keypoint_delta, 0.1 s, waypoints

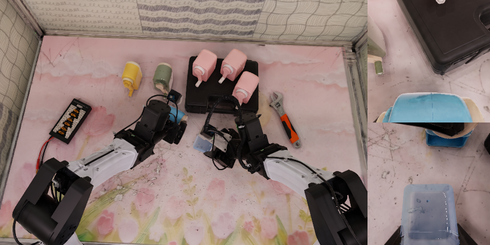R 88 888 255, -62 73 28, 42 1 91, 54. L -34 855 337, 35 72 60, 86 0 -50, 80. Camera 911, 0 94 35, 100 0 0

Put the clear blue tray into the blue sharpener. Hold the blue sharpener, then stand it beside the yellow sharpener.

R514445451516499540482498465 L498469495463500522534500479
